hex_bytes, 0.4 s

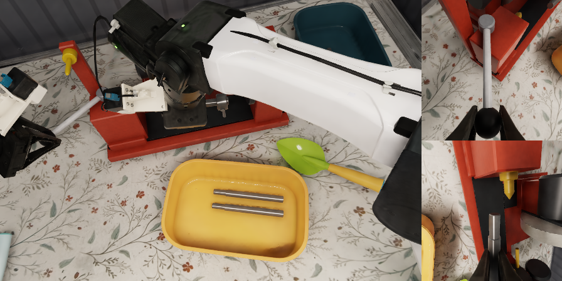R -90 478 330, -19 91 37, -7 -39 92, 12. L -318 477 273, 43 77 47, 76 -2 -66, 28. Camera 625, -7 88 47, 100 8 0

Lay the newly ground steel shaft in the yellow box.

74E6A575F9166F2B51FFF7FF89C8008DA80C6D3C4A
